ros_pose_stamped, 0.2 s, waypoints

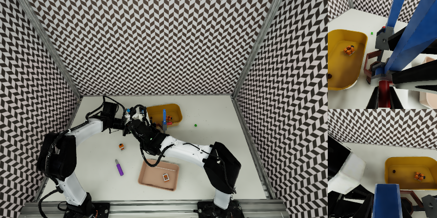R 361 47 213, 89 17 -43, 18 -98 -3, 28. L 365 72 154, 8 -90 -43, -97 -17 17, 14. Camera -114 -56 892, 63 0 -77, -1 -100 -1
right_pose: {position: {x: 0.3612, y: 0.0465, z: 0.2131}, orientation: {x: -0.842, y: -0.068, z: -0.532, w: 0.059}}
right_gripper: {position: 0.0276}
left_pose: {position: {x: 0.3645, y: 0.0719, z: 0.1539}, orientation: {x: 0.676, y: -0.506, z: 0.360, w: 0.398}}
left_gripper: {position: 0.0143}

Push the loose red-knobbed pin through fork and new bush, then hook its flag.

right_pose: {position: {x: 0.3600, y: 0.0399, z: 0.2197}, orientation: {x: -0.839, y: -0.061, z: -0.538, w: 0.048}}
right_gripper: {position: 0.0275}
left_pose: {position: {x: 0.3665, y: 0.0728, z: 0.1529}, orientation: {x: 0.676, y: -0.507, z: 0.361, w: 0.396}}
left_gripper: {position: 0.0000}
